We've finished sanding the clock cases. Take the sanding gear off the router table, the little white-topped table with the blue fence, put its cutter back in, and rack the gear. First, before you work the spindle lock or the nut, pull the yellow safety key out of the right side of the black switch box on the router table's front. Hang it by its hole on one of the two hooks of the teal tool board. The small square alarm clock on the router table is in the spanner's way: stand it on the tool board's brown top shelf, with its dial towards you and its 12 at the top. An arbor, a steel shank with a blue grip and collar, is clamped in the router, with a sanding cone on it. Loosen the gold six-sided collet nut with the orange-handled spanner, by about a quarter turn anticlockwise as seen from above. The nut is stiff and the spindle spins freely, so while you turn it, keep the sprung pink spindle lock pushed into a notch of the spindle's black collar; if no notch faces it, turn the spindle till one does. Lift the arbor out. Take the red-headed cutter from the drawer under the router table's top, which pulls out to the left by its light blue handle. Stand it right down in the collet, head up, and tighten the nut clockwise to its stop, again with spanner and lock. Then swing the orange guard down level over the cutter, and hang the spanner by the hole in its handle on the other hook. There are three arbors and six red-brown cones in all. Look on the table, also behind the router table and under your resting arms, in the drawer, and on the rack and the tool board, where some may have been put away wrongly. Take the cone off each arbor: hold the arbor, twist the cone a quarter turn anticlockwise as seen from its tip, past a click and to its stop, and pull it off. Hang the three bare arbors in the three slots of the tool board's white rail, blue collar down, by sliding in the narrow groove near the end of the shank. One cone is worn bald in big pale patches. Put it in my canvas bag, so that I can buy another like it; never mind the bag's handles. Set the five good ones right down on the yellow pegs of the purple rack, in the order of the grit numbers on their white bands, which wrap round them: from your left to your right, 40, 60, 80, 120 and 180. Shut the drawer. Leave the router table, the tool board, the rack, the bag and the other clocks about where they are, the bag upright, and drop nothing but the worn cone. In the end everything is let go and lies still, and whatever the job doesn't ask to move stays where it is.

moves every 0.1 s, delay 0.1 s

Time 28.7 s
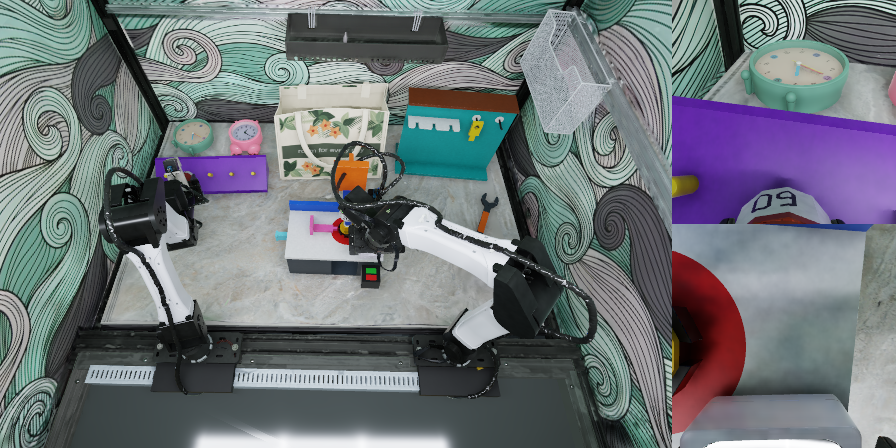C560 R525706356500594533600499504079 L394720417478528593597500523045

R495499503
R497499502
hold
hold
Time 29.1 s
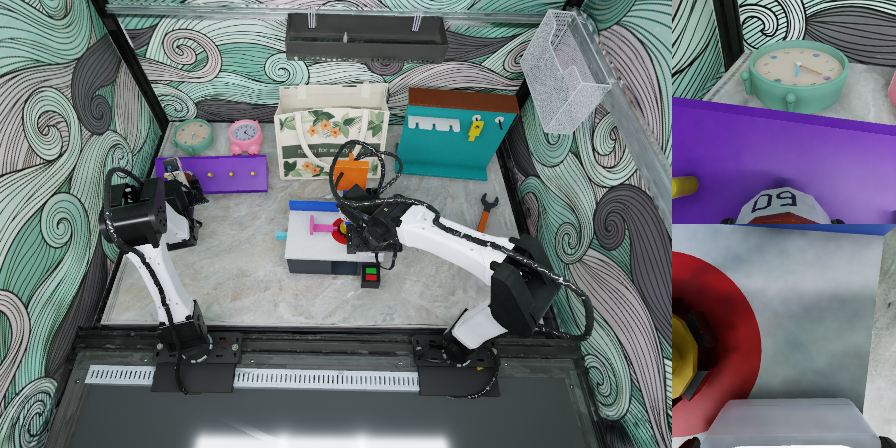C560 R524706357498595533600500504079 L394720417478528593597500523045

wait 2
L500501499
L500505500499501499490
L500508501
L500511501498501499490
L500513501497501499490
L501513501497501499490
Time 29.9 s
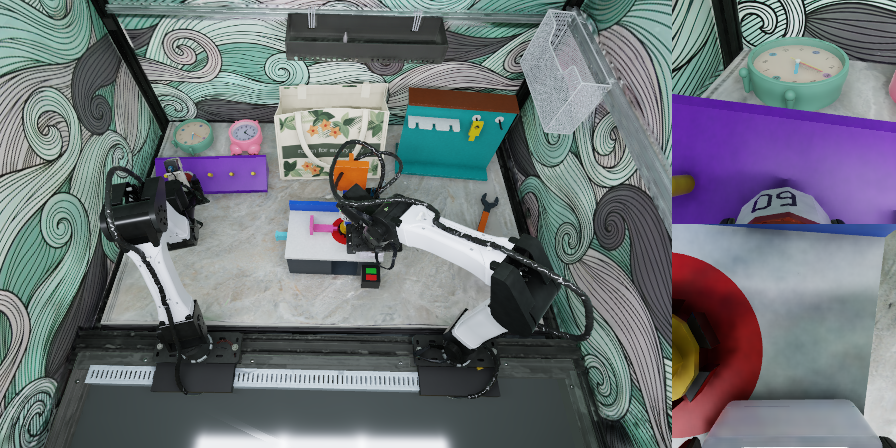C560 R524706357498595533600501504079 L394721418478528593597500523045

L501510502497501499490
L501509502497501499490
L501508503497502499490
L501507503497502499490
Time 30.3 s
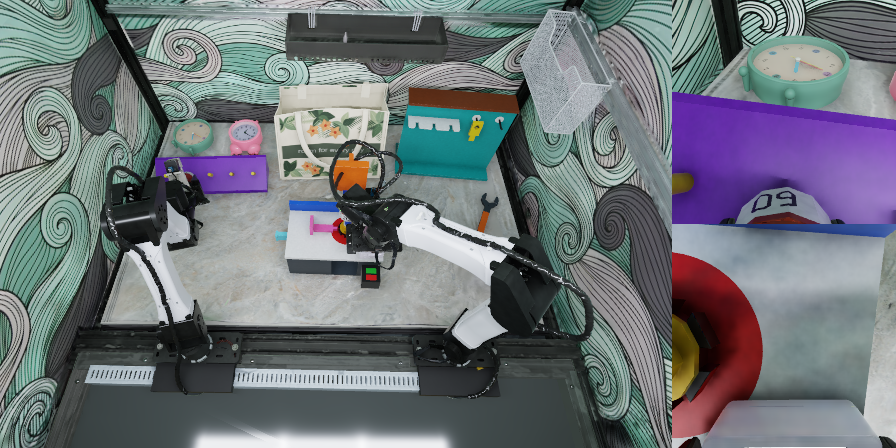C560 R524706357498595533600501504079 L394721418478528593597500523045

L502505504498502499490
L502504504498502499490
L502503504498502499490
L502503504498502499490
L502507503497502498490
L502510502497502498490
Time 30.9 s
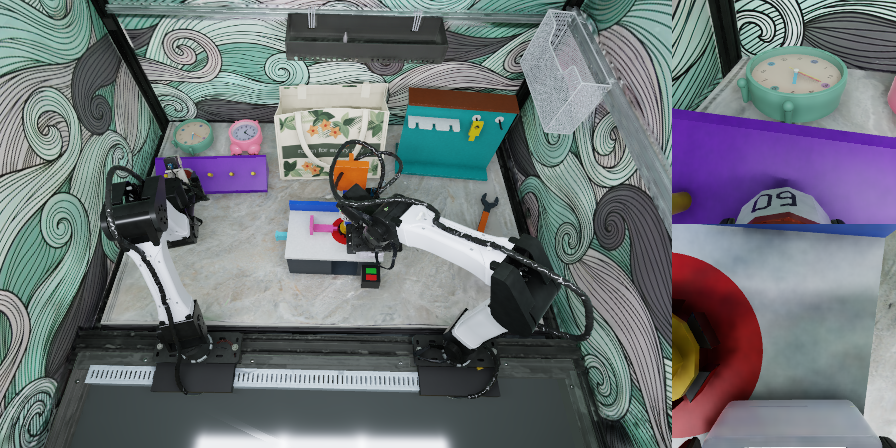C560 R524706357498595533600501504079 L394719420478527594597500522045

L502513503496502498490
L502517503495502498490
L500509501493503496490
L498503499490504494490
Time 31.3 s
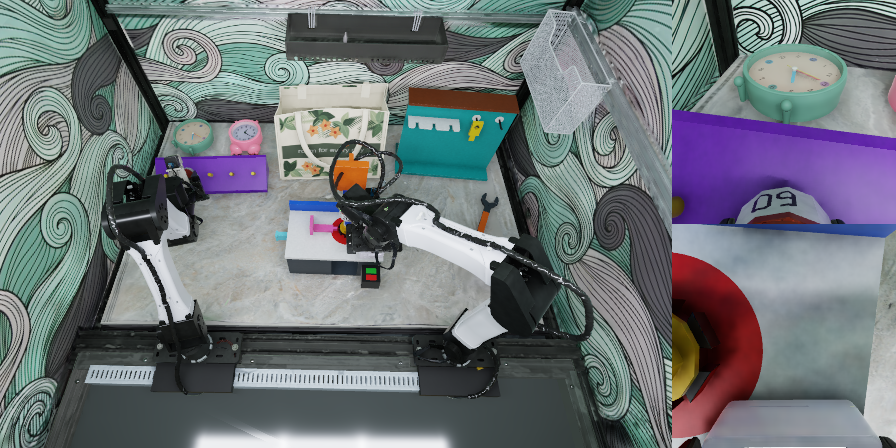C560 R524706357498595533600501504079 L394721421479528594598500522045

L499505497486505492490
L502508495482506489490
L501509495481506489490
L501509495481505488490
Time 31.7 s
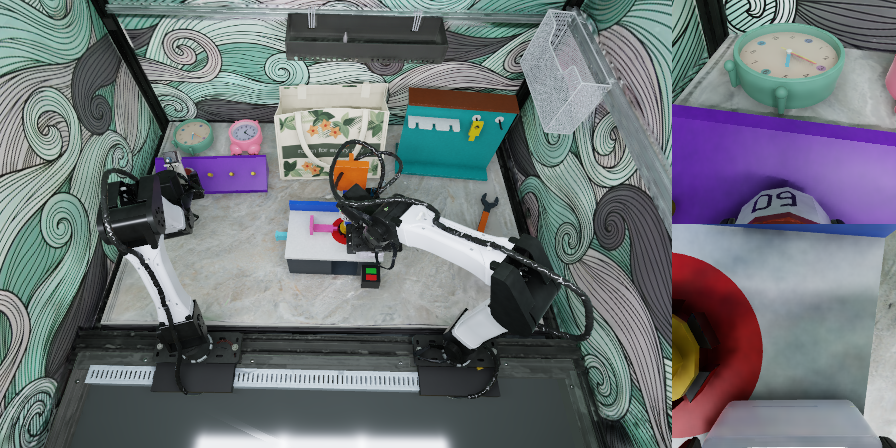C560 R524706357498595533600501504079 L394721422484539591598497518045

L500508495485504490490
L500506495489503492490
L501515492490501493490
L501522491491500494490
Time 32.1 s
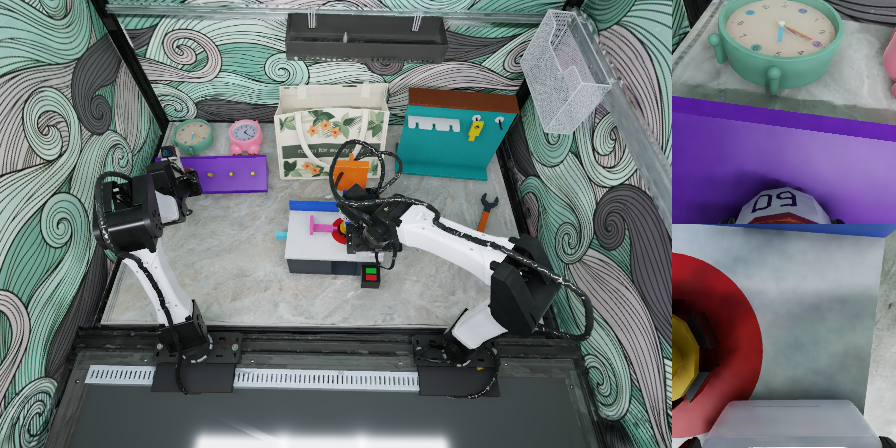C560 R524706357498595533600501504079 L394723423490550586599493515045

L501528490491500494490
L502532489490500494490
L503536487489500494490
L502527491492499496490
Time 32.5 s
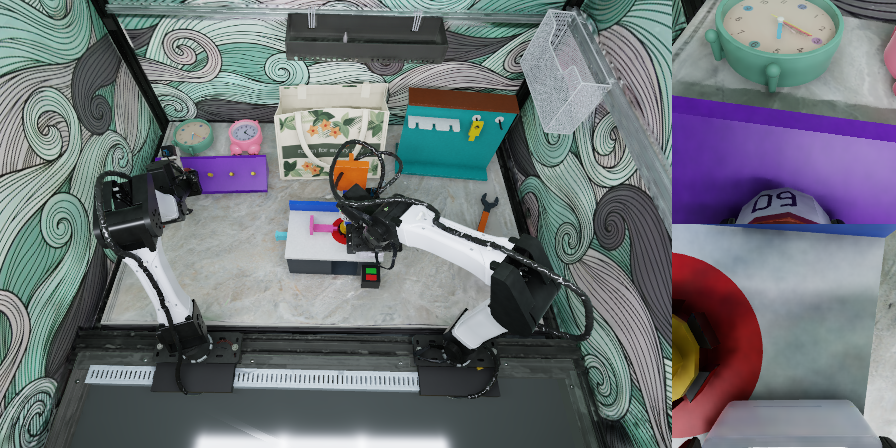C560 R524706357498595533600501504079 L394723423491550586599492515045

L501519496494498497490
L500519495494498497490
L499518494494498497490
L500517494494498497490
L500517493494498497490
L500500500500500500490
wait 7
R500500500500500500460 L500501500500500500514
R500500500500500500460 L500501500500500500513
R500500500500500500460 L500501500500500500512
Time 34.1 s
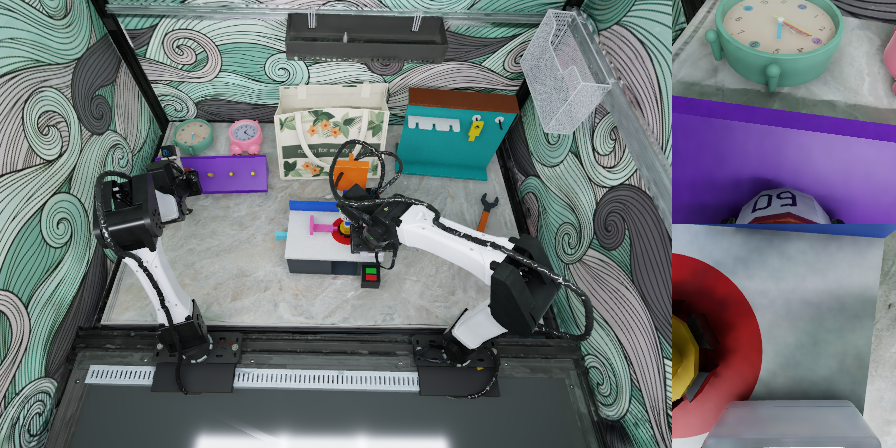C560 R524706357498594533600500504060 L394723423491550586599492515051

R500500500500500500460
R500500500500500500460 L500502499
R500500500500500500460 L500502499
L500502499
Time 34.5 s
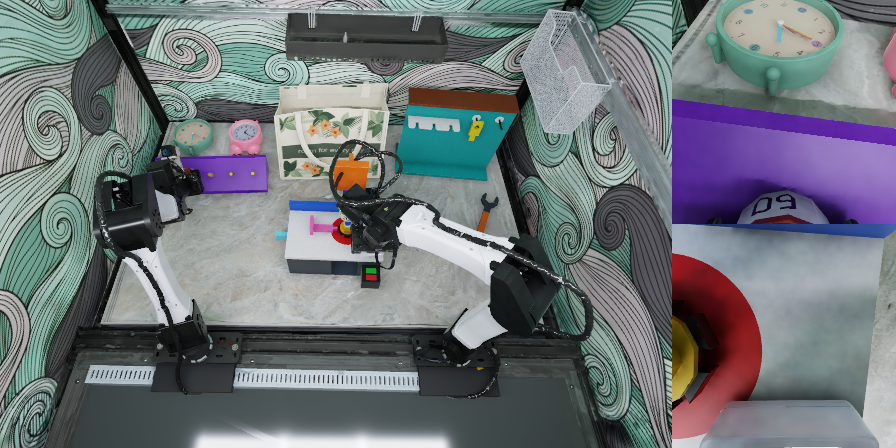C560 R524706357498594533600500504058 L393723424491550586599493515057

L500502499
L500502499
L500502499
L500491489
L499479478499501499500
L501471465497502499500
L503464457497502500500
L498471444493497501500
L494486431487493501500
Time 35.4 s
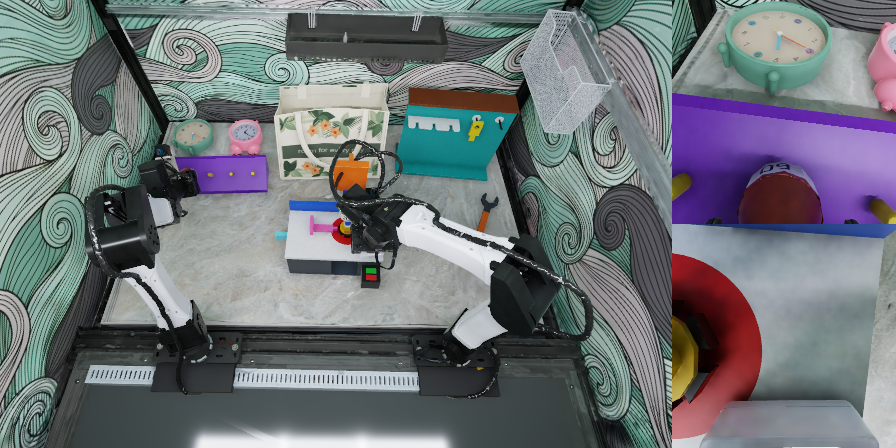C560 R524706357498594533600500504058 L394714415491550586599493515057

L485500417482483498508
L476507409480475497508
L473511414481472497506
L473513422483472498500
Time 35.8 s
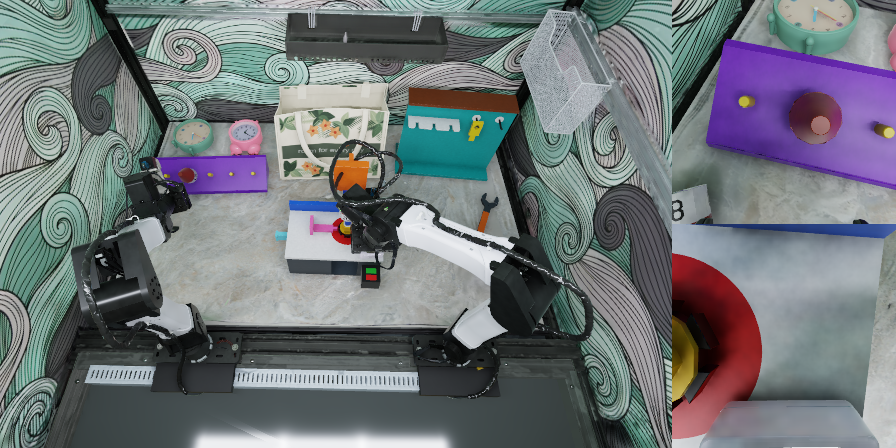C560 R524706357498594533600500504058 L391707394479557579596495529065

L478516444485477498500
L483517461487482498500
L489516475490488498500
L493511482494492498500
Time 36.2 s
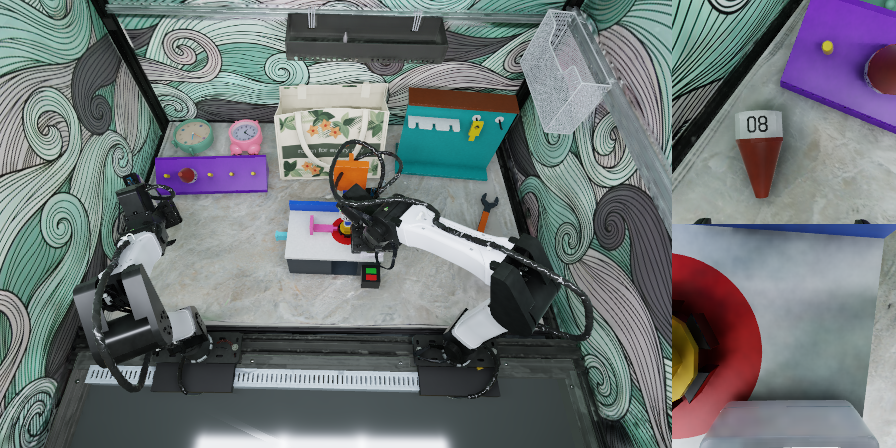C560 R524706357498594533600500504058 L386708380465565568588499547066

L495507487496495498500
L496505489497496499500
L497505490498497499500
L497504491498497499500
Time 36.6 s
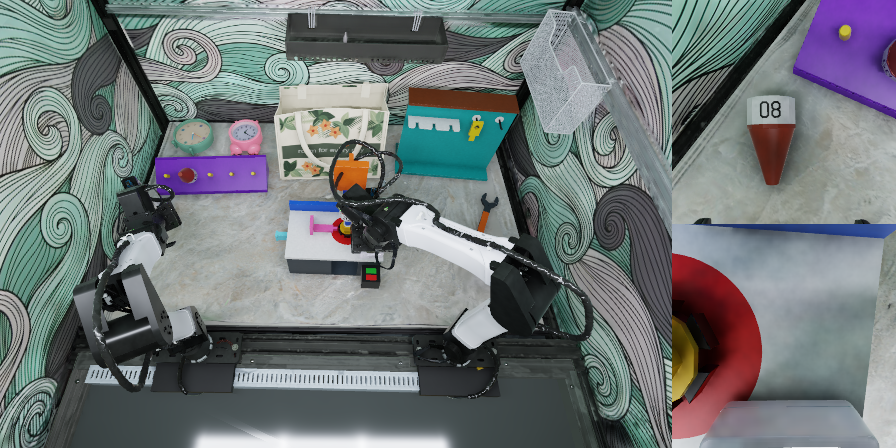C560 R524706357498594533600500504058 L385709378463567565587500550066

L498503492498497499500
L499503494
L500502496
L500501498
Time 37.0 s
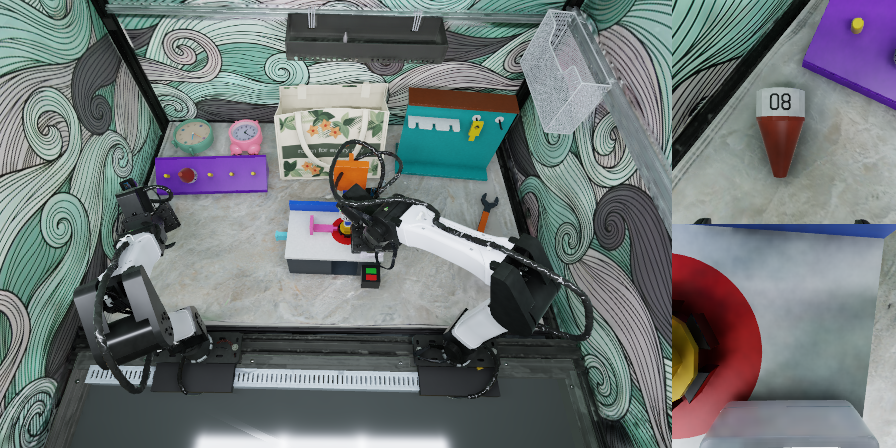C560 R524706357498594533600500504058 L385710377462568563585500552066

hold
hold
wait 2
R502485499 L498506506501502501500
R503470498501500500490 L497513512502504501500
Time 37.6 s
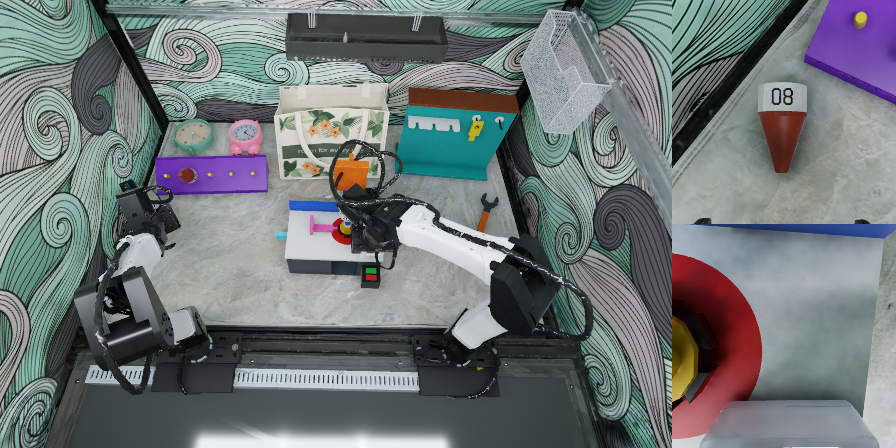C560 R524706357498595533600500504058 L385710376462569562585500552066

R511464500504497502490 L492516523504505502500
R520466500507494502490 L489514532506506502500
R535461513518496505490 L487511537507506503500
R541455527527497509490 L486510538508505504500
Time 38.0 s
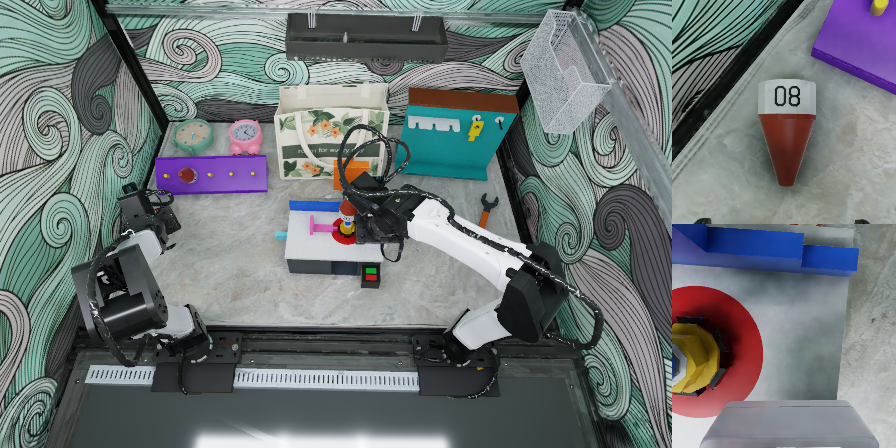C560 R526696359494592538600504505058 L382718379462570561585500552066

R547453546534502508490 L485509539508505504500
R546450559538506506490 L484509540508504504500
R539455569537507503490 L485507538508504503500
R535458574535507501490 L487507535507504503500
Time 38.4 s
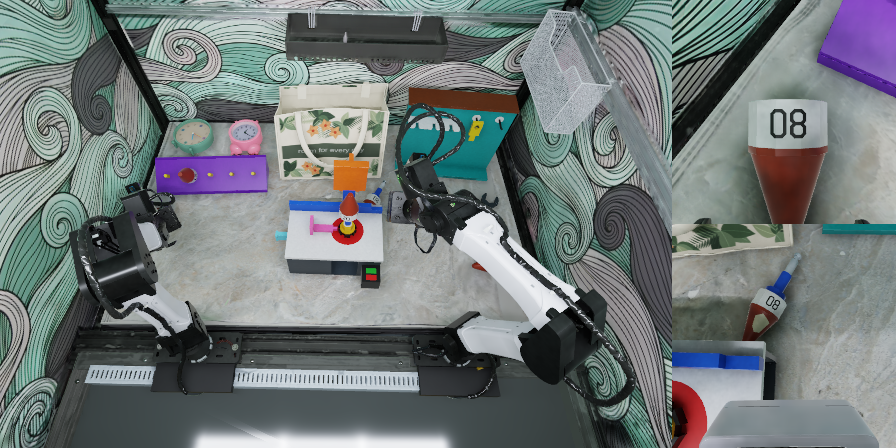C560 R543682373491576564599512500058 L378726386463570561586501552066

R532451576536505500490 L490504529506504503500
R530444578538504500490 L492503525505504502500
R530439576540503498490 L494502523505504502500
R530433575541502496490 L494503521504504502500
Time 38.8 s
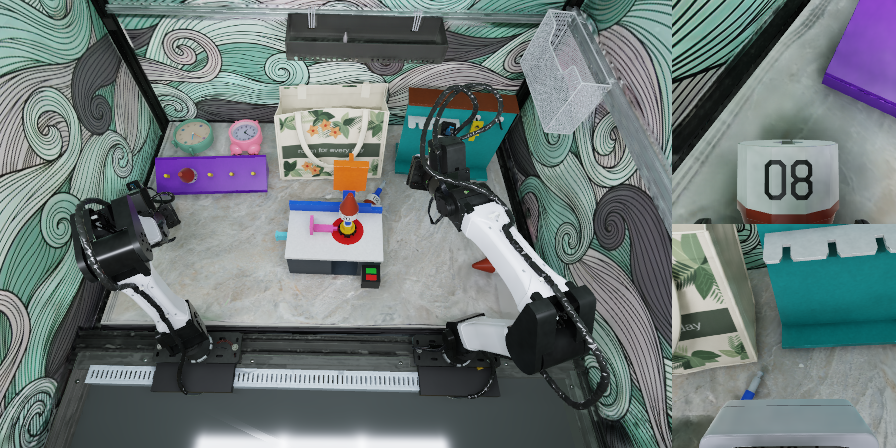C560 R557673396501554584599512491058 L374730391462568563586500551066

R530431574543501494490 L495504520504504501500
R531427573544500492490 L495505519503504501500
R531425569546500490490 L496504519503503501500
R530425564547499488490 L496505518503503501500
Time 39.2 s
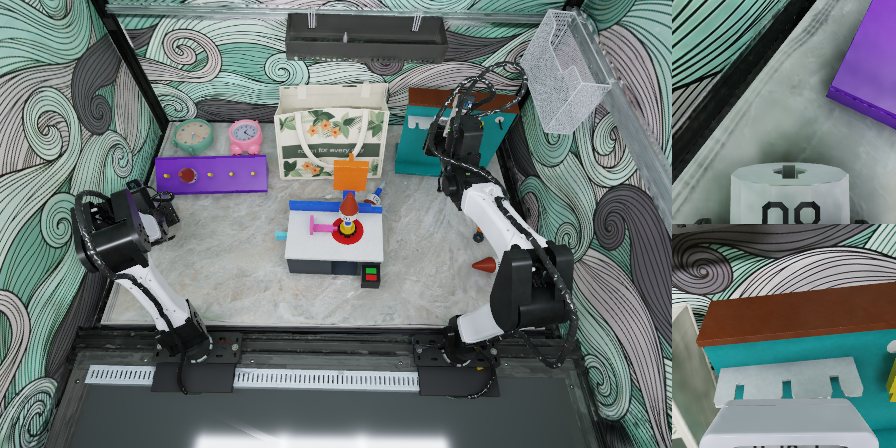C560 R570664420510527596599509487058 L373733394462568563586500551066

R527431556547499487490 L496498514503501501500
R524438549546499486490 L495491510503499502500
R518453538542498487490 L496490508503499502500
R513464529539497487490 L497491508503500501500
